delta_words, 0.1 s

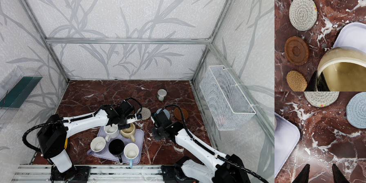R 125 783 330, -15 92 36, 93 0 38, 40. L -65 773 394, 22 91 34, 20 30 -93, 6. Camera 877, 0 77 64, 100 0 0

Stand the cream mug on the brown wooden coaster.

R right 0 close 1 L right 7 up 5 away 2 cw 1 tipright 1 close 6
